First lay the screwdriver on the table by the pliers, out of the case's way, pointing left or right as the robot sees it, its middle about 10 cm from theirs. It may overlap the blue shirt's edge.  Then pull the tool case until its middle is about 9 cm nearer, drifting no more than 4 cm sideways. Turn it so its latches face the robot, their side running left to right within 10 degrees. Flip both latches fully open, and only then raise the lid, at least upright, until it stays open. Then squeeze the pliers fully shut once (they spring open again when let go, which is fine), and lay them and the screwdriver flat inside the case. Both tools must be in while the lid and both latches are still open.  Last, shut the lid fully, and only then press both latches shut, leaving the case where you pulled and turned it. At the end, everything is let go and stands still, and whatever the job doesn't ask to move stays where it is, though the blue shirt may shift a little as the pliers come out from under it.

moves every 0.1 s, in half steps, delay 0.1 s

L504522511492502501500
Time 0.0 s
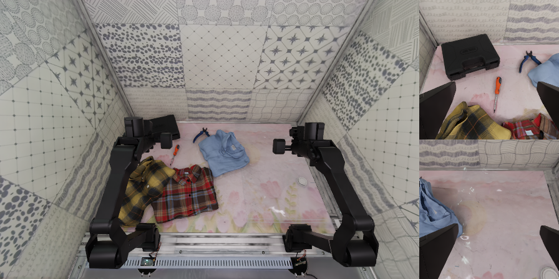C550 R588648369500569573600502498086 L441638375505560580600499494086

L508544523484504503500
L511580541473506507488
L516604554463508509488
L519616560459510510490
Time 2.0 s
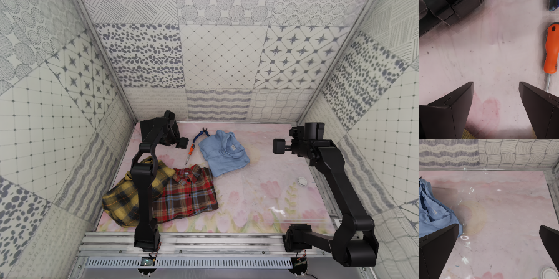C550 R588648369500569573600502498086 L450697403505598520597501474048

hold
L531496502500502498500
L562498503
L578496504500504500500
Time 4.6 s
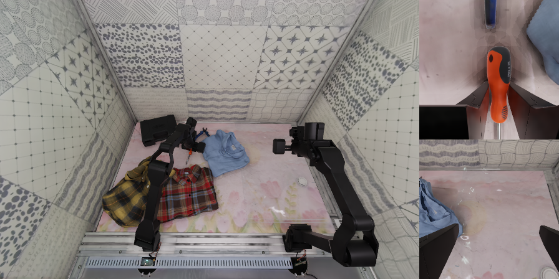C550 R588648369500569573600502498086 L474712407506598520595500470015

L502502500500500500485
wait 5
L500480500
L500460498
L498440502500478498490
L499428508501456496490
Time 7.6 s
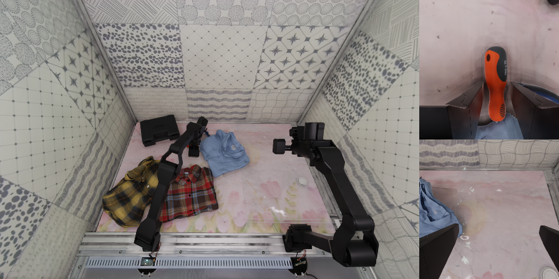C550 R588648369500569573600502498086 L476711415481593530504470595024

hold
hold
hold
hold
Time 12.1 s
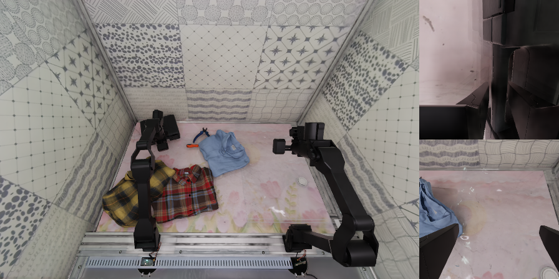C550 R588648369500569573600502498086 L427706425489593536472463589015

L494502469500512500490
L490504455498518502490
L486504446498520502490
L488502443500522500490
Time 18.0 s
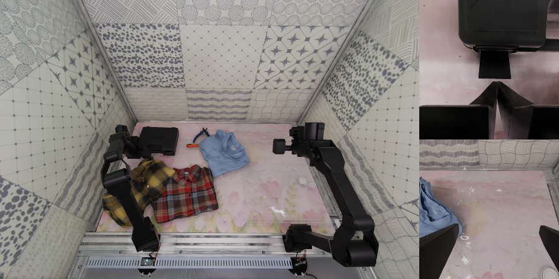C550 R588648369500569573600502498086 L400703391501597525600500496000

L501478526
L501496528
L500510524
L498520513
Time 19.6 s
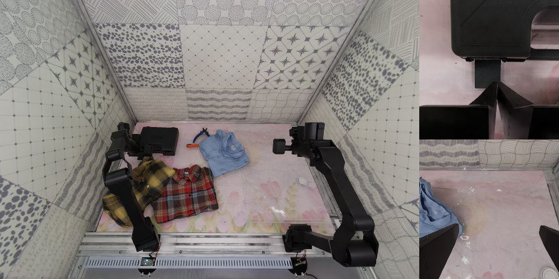C550 R588648369500569573600502498086 L407699394501597526600501496000

L620482502
L628502499
L630506499
L601504498
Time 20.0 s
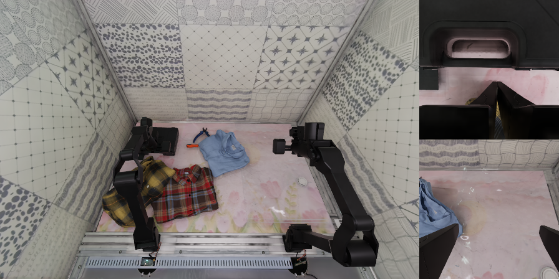C550 R588648369500569573600502498086 L433697394501597526600501495000

L573502499500500498500
L531502501
L510500500
hold
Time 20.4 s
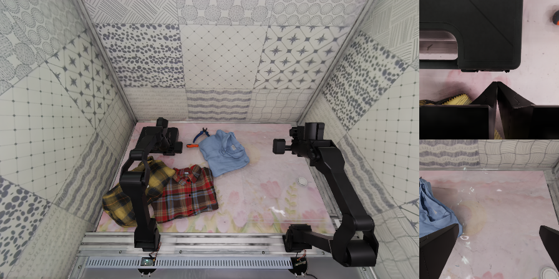C550 R588648369500569573600502498086 L442697394501597525600500496000

hold
hold
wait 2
L499508508500502500500
L497516515500504500500
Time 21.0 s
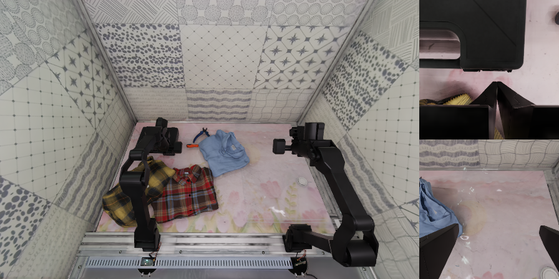C550 R588648369500569573600502498086 L442698394501597525600500496000

L499514516
L500512512
L499512506
L500514502
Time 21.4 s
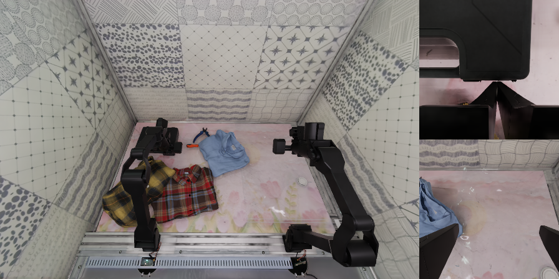C550 R588648369500569573600502498086 L441701396501597526600500494000

L502514500
L502510498
L501510486
L499510474
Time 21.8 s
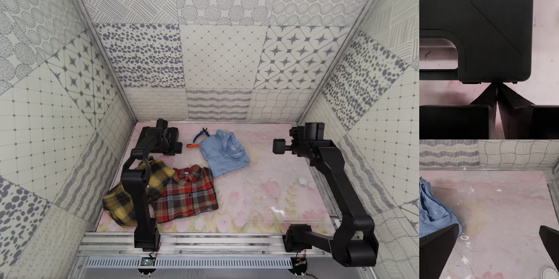C550 R588648369500569573600502498086 L441701396501596528600500494000

L498514466
L500516465
L499516474
L499514484
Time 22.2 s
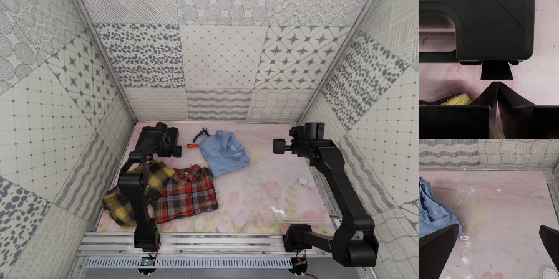C550 R588648369500569573600502498086 L441703390501596526600500494000

L501498494
L500480500
L501474516
L501478528
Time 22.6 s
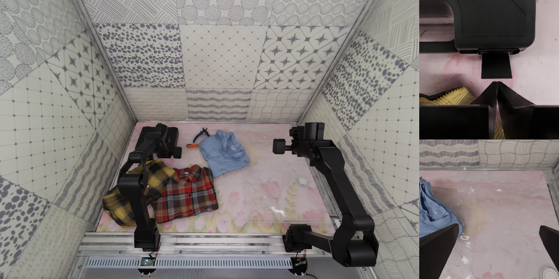C550 R588648369500569573600502498086 L441701390501597526600500494000

L501494530
L502508524
L503518514
L501522504
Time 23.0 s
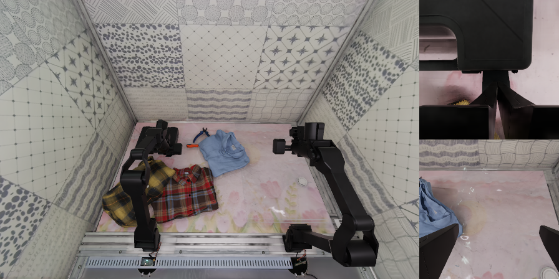C550 R588648369500569573600502498086 L441702395501597525600500494000

L499524494
L499524486
L501522484
L501524484
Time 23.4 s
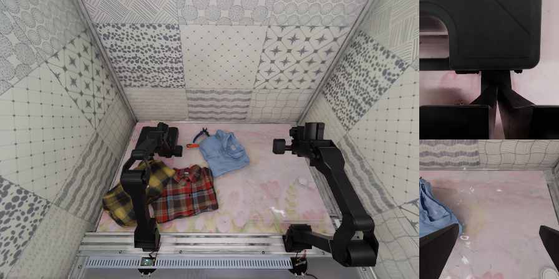C550 R588648369500569573600502498086 L441707393501597526600500494000

L500518488
L499516492
L499508496
L500504498
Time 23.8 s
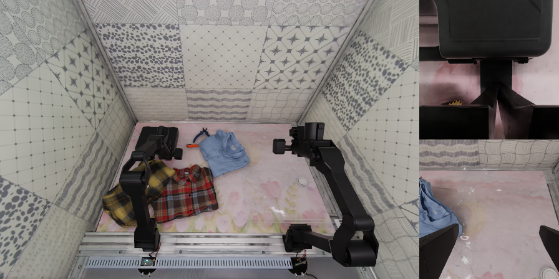C550 R588648369500569573600502498086 L441709391501596526600500494000

hold
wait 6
L499488496500500500514
L499472494500500500509
L500444498506500501529
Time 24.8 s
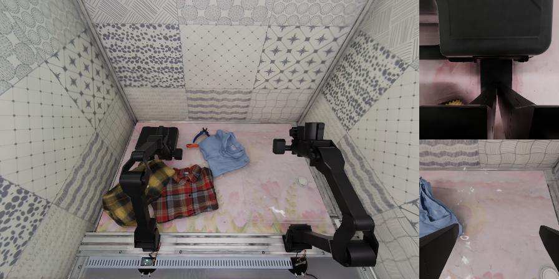C550 R588648369500569573600502498086 L441707390501597525600500494013

L500424502514500499517
L499438508522500500525
L500464510524500500511
L498478513530500499524
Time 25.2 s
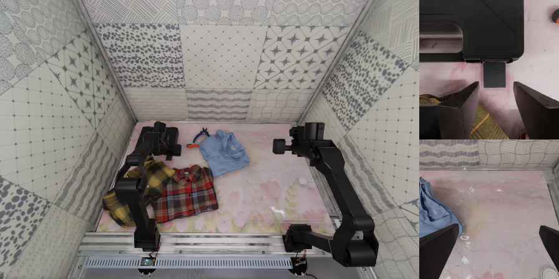C550 R588648369500569573600502498086 L441696392502593538600501494045

L497480517534502498515
L497478519538502499526
L499480518538500499516
L501482514530500499516
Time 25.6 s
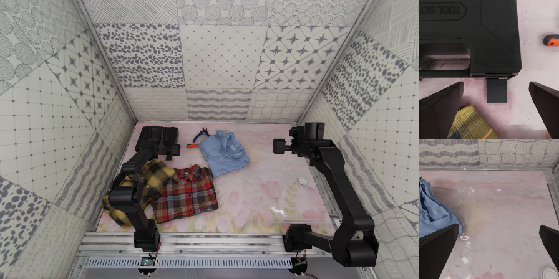C550 R588648369500569573600502498086 L440692395503580560600501494080

L499488508520500498505
L499492504510500500500
hold
hold
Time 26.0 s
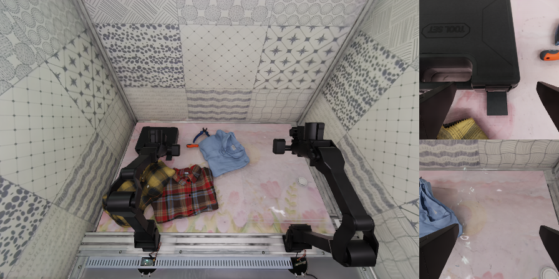C550 R588648369500569573600502498086 L440691397503574567600501494086

hold
L500512510
L500526522
L501542536500498500500
L502550544
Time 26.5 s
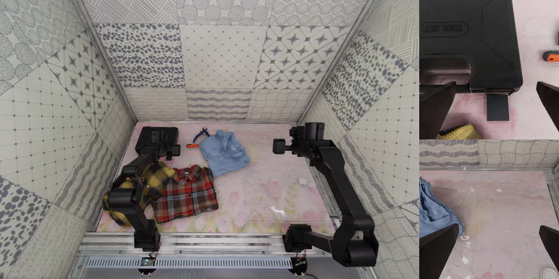C550 R588648369500569573600502498086 L440695400503575567600501494086

L502538532
L501520518
L499504506500498500495
L499500504502498500495
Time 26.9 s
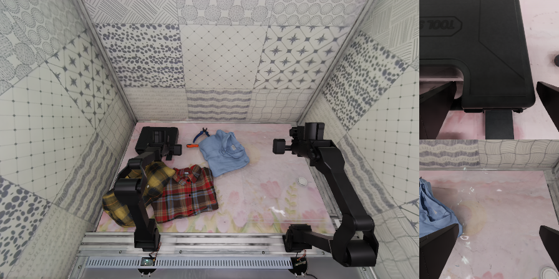C550 R588648369500569573600502498086 L441701405503575567600501495083

L500498502502500500495
L500500500500500500495
L502500500500500500495
L500500500500500500495
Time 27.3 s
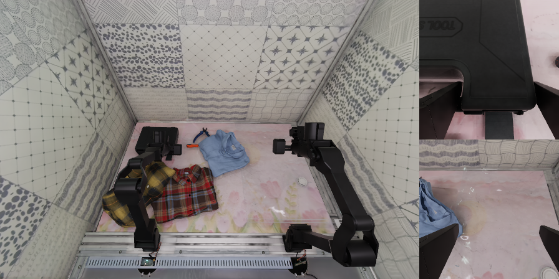C550 R588648369500569573600502498086 L441701405502574567600501495074

L500502500500500500495
L500500500500500500495
L500500500500500500509
hold
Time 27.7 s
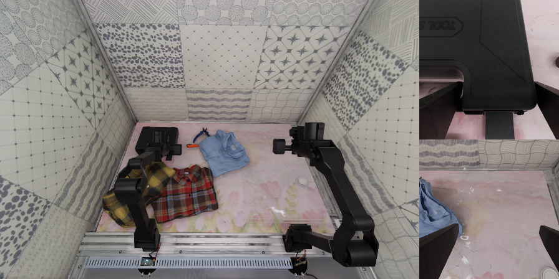C550 R588648369500569573600502498086 L441701405502574567600501496073

hold
hold
L500490500
L500480502
L499462506
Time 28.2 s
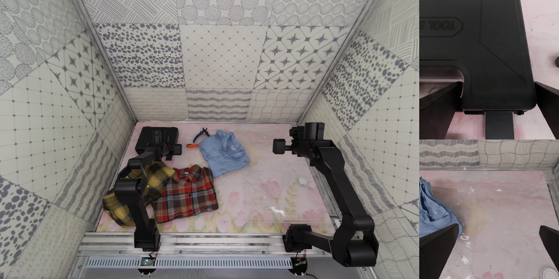C550 R588648369500569573600502498086 L441700405502575566600501495073

L500448510
L501434516
L502428520
L503426528
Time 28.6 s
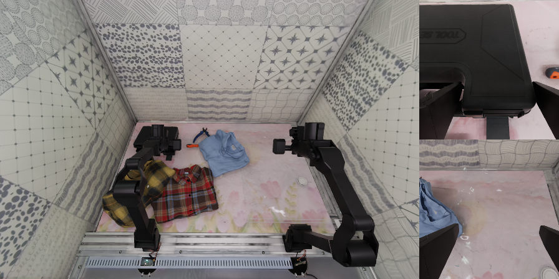C550 R588648369500569573600502498086 L441688408502575566600501495073

L503424536
L502428544
L501432549
L502436555
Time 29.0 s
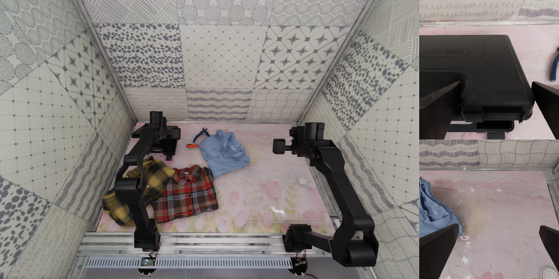C550 R588648369500569573600502498086 L441675416503575567600501495073

L503442558
L503450562
L503456562
L503464558506500499500
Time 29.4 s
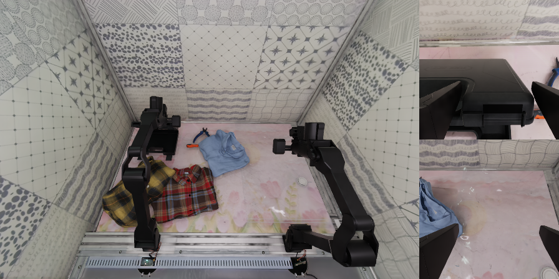C550 R588648369500569573600502498086 L442665428503575567600501495073

L502468555514500499500
L502478544516500499500
L501484536516500499500
L502490524512500500500
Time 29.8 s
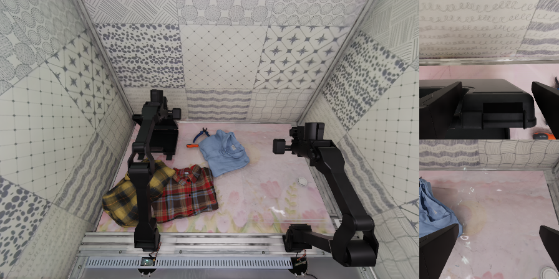C550 R588648369500569573600502498086 L442661437503568573600501495073

L501494514508500501500
L501496504
hold
L500498500500500500514
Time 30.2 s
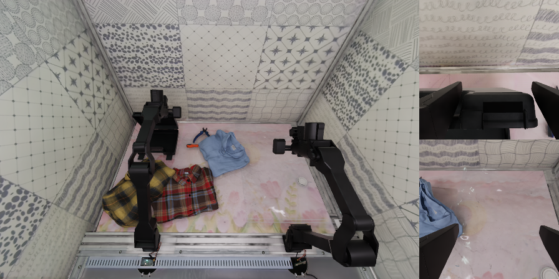C550 R588648369500569573600502498086 L442660439503566575600501495073

L498500500500500500512
L500500502500500500507
hold
hold
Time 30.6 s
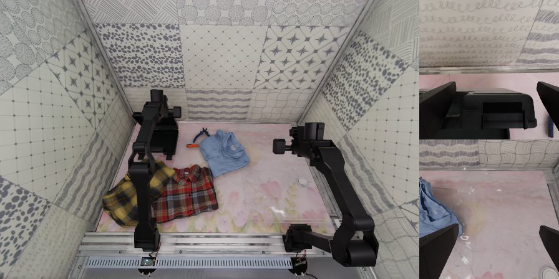C550 R588648369500569573600502498086 L442660439503565576600501495086

hold
hold
L501484482
L499472462
L499480441504500499500
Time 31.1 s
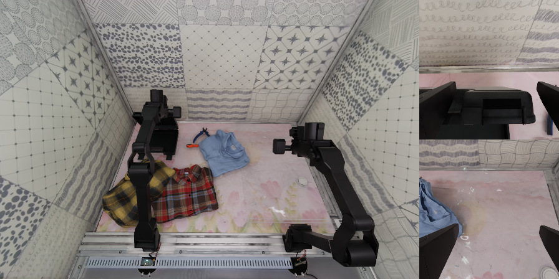C550 R588648369500569573600502498086 L442658436503566575600501495086

L500494433508500499500
L501514439
L501522451
L500534480
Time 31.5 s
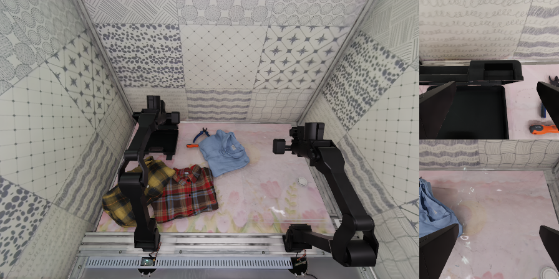C550 R588648369500569573600502498086 L442658424503563578600501496086

L501542506
L500528510
L499510504
hold
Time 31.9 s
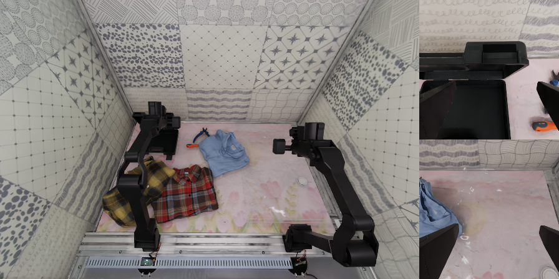C550 R588648369500569573600502498086 L442664425503563578600501496086

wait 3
L503494516
L503492530498498500500
L503488538504498499500
L501486538510498500500
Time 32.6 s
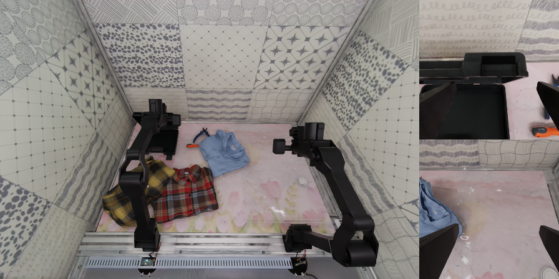C550 R588648369500569573600502498086 L442662429503563578600501496086

L499488541512500500500
L500490543512500500500
L502490542514500499500
L502494542514500499500
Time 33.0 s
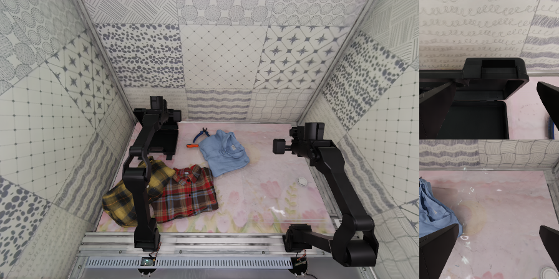C550 R588648369500569573600502498086 L443660438503555583600501497086

L502496542512500500500
L502498542512500500500
L501498530508500501500
L501502518
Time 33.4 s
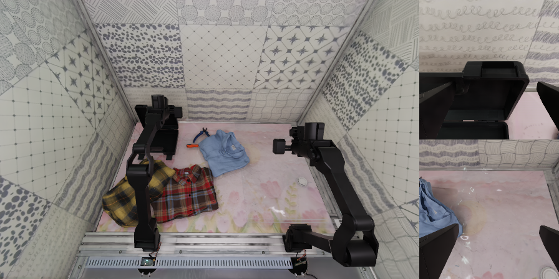C550 R588648369500569573600502498086 L443660445503548587600501497086

L499500508
hold
hold
hold
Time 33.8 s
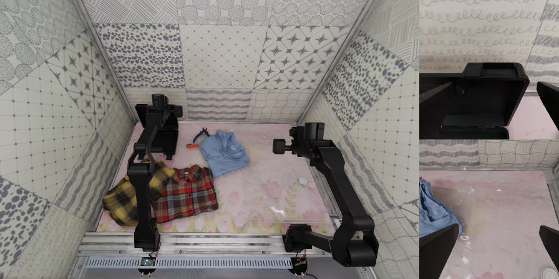C550 R588648369500569573600502498086 L443660446503548588600501497086

L504504479
L509506458
L529522438
L546532427496502499500
L574554448490502500500
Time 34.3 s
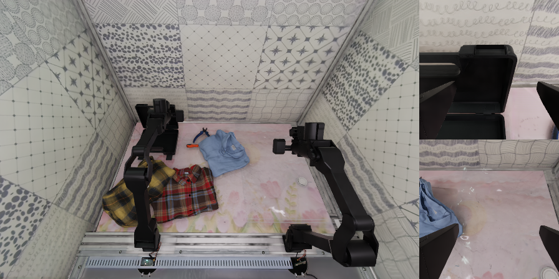C550 R588648369500569573600502498086 L448663435503549587600501496086

L587568478484504501500
L596576493482504501500
L601580496482504501500
L599580498482504501500
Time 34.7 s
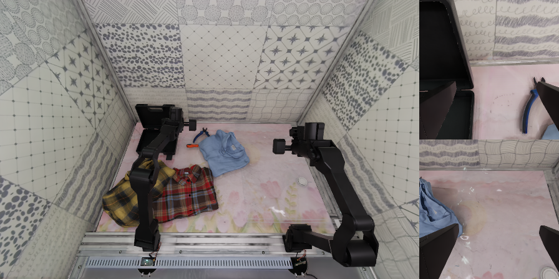C550 R588648369500569573600502498086 L467677432505559581600501493086

L599578498482504499500
L599576498482506499500
L597576498482506501500
L577560498486504501500
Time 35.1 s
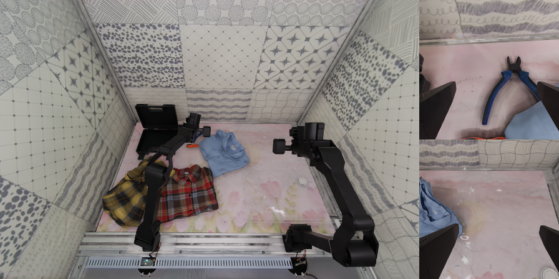C550 R588648369500569573600502498086 L486693431507569572599501489086

L555542498490502500500
L524520500
L506504501
hold
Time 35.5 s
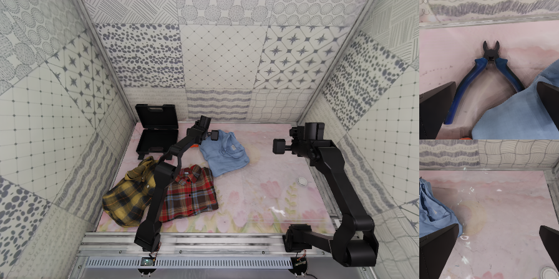C550 R588648369500569573600502498086 L494699430508572569599500488086

hold
hold
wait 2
L500510510
L501520518
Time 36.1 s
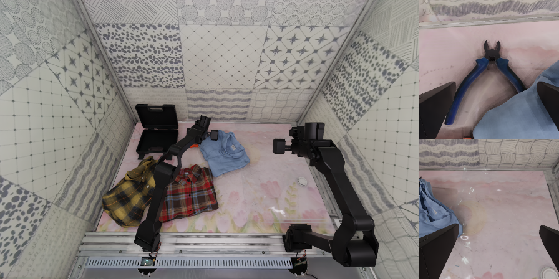C550 R588648369500569573600502498086 L493699431508572569599500488086

L503534536
L503548548
L502546546
L501538540
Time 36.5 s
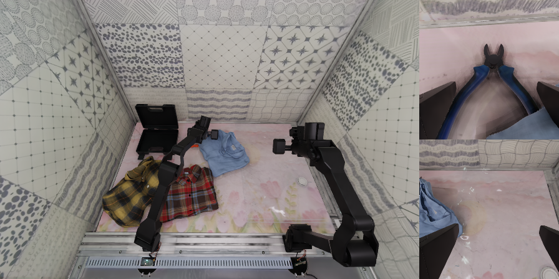C550 R588648369500569573600502498086 L494707439507572569599500489086

L503524526
L503512514
L503504504502502500465
L500500502502502500465
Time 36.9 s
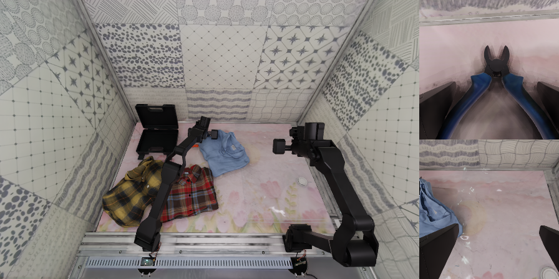C550 R588648369500569573600502498086 L494711442508572569599500489072

L500502500500500500480
L500504498
L500506498
hold
